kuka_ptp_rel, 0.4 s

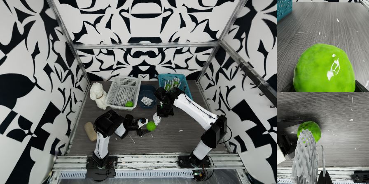R joints 39 98 96 -86 -5 44, 239 -95 189, -2 9 -100, -8 -99 -9, 2. L joints -35 116 28 66 43 17, 236 -12 27, 13 -94 -31, -99 -14 0, 72. Camera -127 63 907, 63 0 -78, -1 -100 0

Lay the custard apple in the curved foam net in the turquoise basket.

R: GRIP(0.0)
L: PTP_REL {A1 -0.36, A2 0.35, A3 0.33, A4 0.20, A5 -0.34, A6 -0.20}
L: GRIP(85.6)
